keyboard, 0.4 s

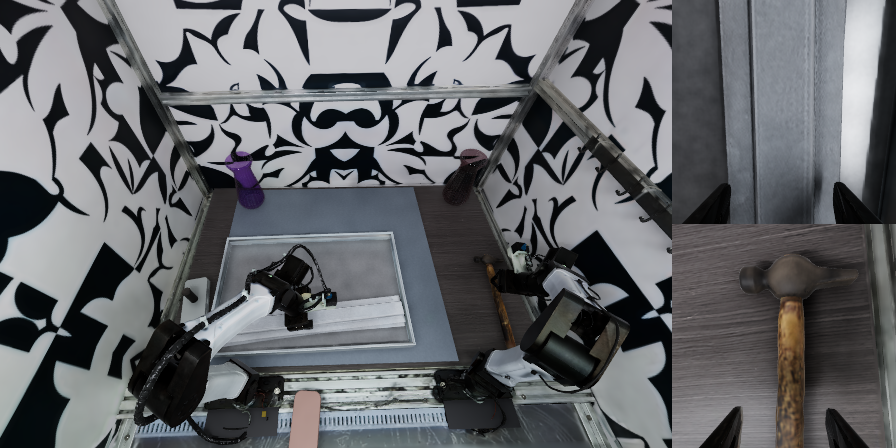R 522 816 385, -6 89 44, 99 10 -7, 52. L -77 828 284, 34 94 4, 11 0 -99, 64. Camera 880, 0 80 60, 100 0 0

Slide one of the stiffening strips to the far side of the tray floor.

L> f4 x1
